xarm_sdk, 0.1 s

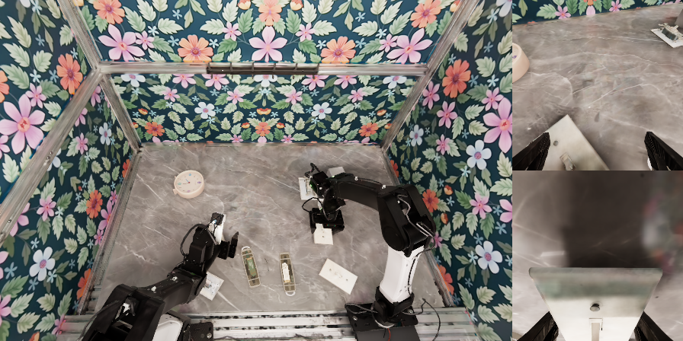R 283 -195 23, -19 4 -98, -17 -99 0, 66. L 291 161 84, 80 -37 -48, -42 -91 1, 91. Camera -108 106 923, 61 -8 -79, -11 -99 2
right.set_servo_cartesian([283.5, -194.7, 23.2, -179.9, 11.1, -9.8])
right.set_gripper_position(616)
left.set_servo_cartesian([291.5, 161.0, 83.9, 179.3, -61.5, -24.2])
left.set_gripper_position(845)

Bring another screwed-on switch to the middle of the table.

right.set_servo_cartesian([287.1, -185.0, 51.2, -180.0, 10.7, -2.7])
right.set_gripper_position(237)
left.set_servo_cartesian([291.5, 161.0, 84.0, 179.3, -61.5, -24.2])
left.set_gripper_position(850)
